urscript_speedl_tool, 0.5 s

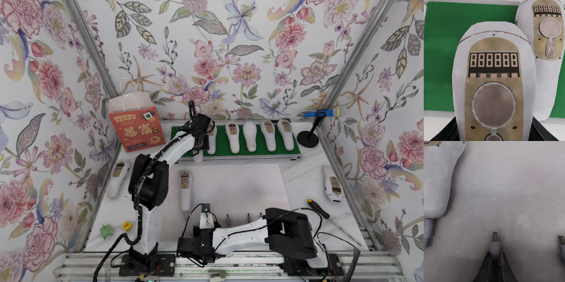R -26 850 284, -4 67 74, 100 -1 6, 9. L -75 762 619, -4 85 52, 100 0 8, 61. Camera 875, -1 76 64, 100 1 0

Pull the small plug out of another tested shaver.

speedl(in_tool([0.001, -0.001, 0.001, 0.01, 0.00, 0.00]), a=5) # right
rq_move(196) # right
speedl(in_tool([0.084, -0.018, 0.081, -0.01, -0.01, 0.03]), a=5) # left
rq_move(162) # left
